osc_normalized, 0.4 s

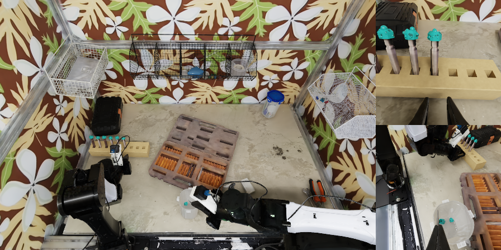R 103 38 193, 31 80 -51, 93 -36 0, 2. L 366 359 48, 92 -1 -39, 1 -100 4, 22. Camera -116 60 885, 63 0 -78, 0 -100 0

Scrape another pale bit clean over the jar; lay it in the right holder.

[0.000, 0.000, 0.000, 0.000, 0.000, 0.000, 1.00, 0.000, -0.006, 0.001, 0.002, 0.001, 0.004, 0.52]
